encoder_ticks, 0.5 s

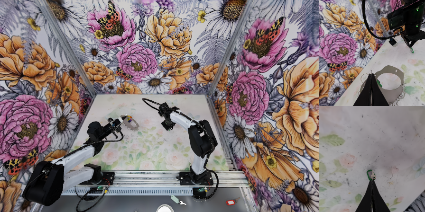R joints 28 102 73 -50 8 -10, 332 -152 76, 25 -5 -97, 58 -79 19, 1. L joints -12 63 19 43 30 35, 307 149 220, 74 -67 -2, -56 -60 -56, 2. Camera -149 -83 875, 65 1 -76, 0 -100 0
2370,3213,2882,1475,2145,1935,1,1907,2764,2259,2538,2388,2447,2

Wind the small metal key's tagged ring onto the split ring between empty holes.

2368,3221,2884,1476,2141,1932,0,1907,2764,2259,2538,2388,2447,0
